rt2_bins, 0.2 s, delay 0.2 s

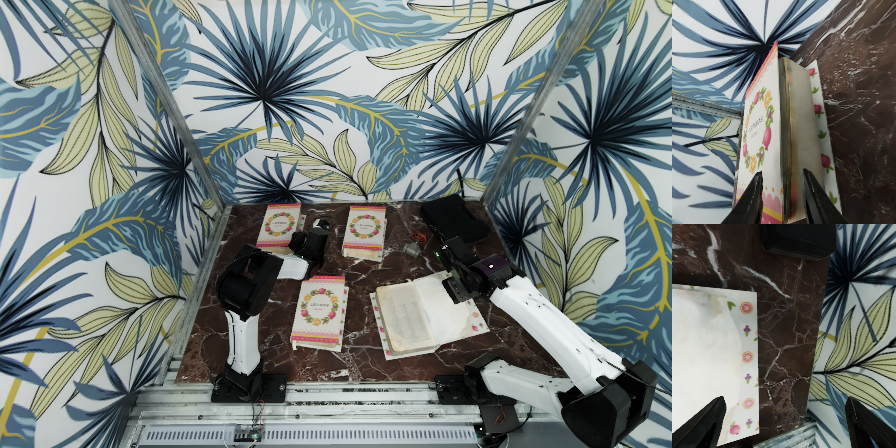R 227 -312 194, 44 -47 -77, 18 -79 58, 90. L 468 210 81, 81 42 -40, -7 -61 -79, 30. Camera -140 45 879, 64 3 -77, 1 -100 -3

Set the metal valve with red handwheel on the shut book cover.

0 128 128 128 128 128 128 7 128 127 131 125 126 128 166
